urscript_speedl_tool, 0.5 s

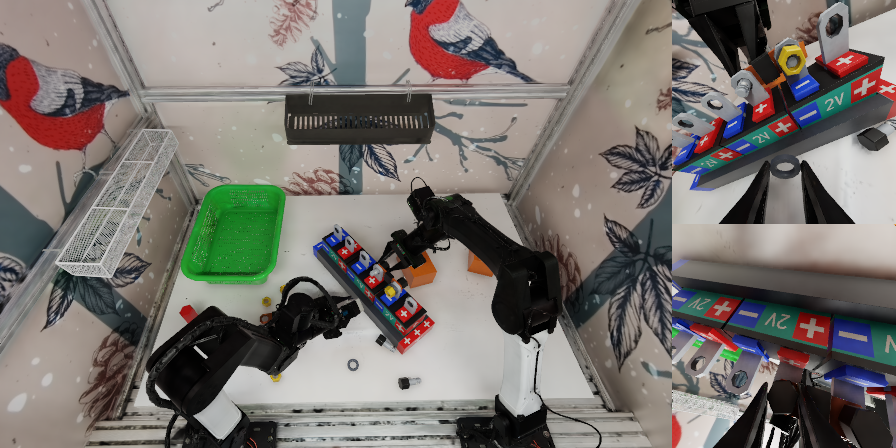R 129 747 480, -64 76 -13, 53 31 -79, 26. L 35 800 394, 75 34 57, 39 47 -79, 29. Camera 887, 0 77 64, 100 0 0

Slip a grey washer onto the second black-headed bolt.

speedl(in_tool([0.001, 0.001, -0.001, 0.00, 0.00, 0.00]), a=5) # right
rq_move(254) # right
speedl(in_tool([0.017, -0.019, 0.044, 0.11, 0.19, -0.02]), a=5) # left
rq_move(255) # left
